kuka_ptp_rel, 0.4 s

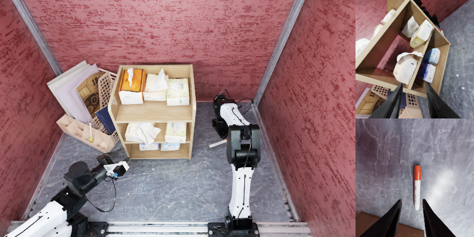R joints 2 125 103 -63 8 70, 443 -315 72, 9 -16 -98, -92 -38 -2, 45. L joints -27 38 11 20 12 54, 246 138 205, 77 -63 -13, -47 -40 -79, 45. Camera -139 -87 905, 64 1 -77, 1 -100 0

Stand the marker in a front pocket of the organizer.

R: PTP_REL {A1 -1.04, A2 2.68, A3 -6.07, A4 6.75, A5 -0.17, A6 0.03}
R: GRIP(46.0)
L: PTP_REL {A1 -8.75, A2 2.49, A3 -1.16, A4 6.29, A5 -0.53, A6 9.55}
L: GRIP(45.4)
